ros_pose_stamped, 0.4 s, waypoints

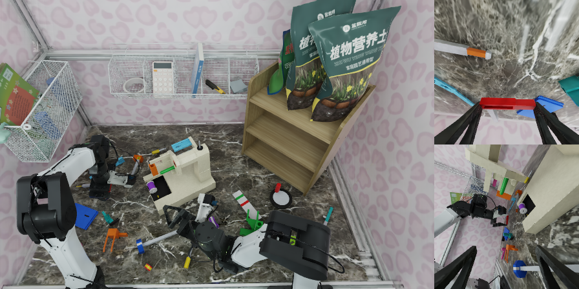R 222 85 129, 68 72 -15, 14 -33 -94, 94. L 359 370 51, 4 19 -98, -100 -6 -5, 78. Camera -122 -55 879, 64 0 -77, -1 -100 -1
right_pose: {position: {x: 0.2223, y: 0.0849, z: 0.1293}, orientation: {x: -0.740, y: 0.162, z: -0.339, w: 0.558}}
right_gripper: {position: 0.0942}
left_pose: {position: {x: 0.3589, y: 0.3700, z: 0.0510}, orientation: {x: -0.727, y: 0.679, z: 0.049, w: 0.082}}
left_gripper: {position: 0.0784}

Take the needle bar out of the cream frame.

right_pose: {position: {x: 0.2224, y: 0.0849, z: 0.1292}, orientation: {x: -0.740, y: 0.161, z: -0.339, w: 0.558}}
left_pose: {position: {x: 0.3625, y: 0.3791, z: 0.0367}, orientation: {x: -0.707, y: 0.695, z: 0.084, w: 0.102}}
left_gripper: {position: 0.0382}
